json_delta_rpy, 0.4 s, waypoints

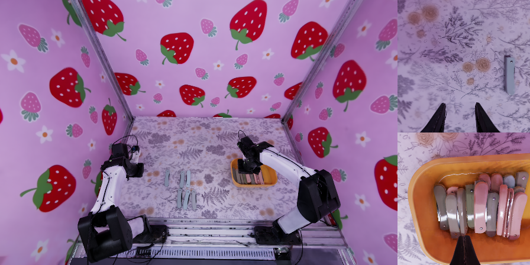R 282 -187 97, 15 -2 -99, -3 -100 1, 0. L 261 368 126, 36 -1 -93, -1 -100 1, 34. Camera -104 52 895, 63 1 -78, 1 -100 0

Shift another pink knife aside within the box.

{"right": {"position": {"x": 2.5, "y": -41.5, "z": 6.0}, "rotation": {"roll": 2.8, "pitch": -1.3, "yaw": 1.9}}, "left": {"position": {"x": -0.6, "y": 0.0, "z": -0.2}, "rotation": {"roll": 0.4, "pitch": 0.1, "yaw": -0.1}}}
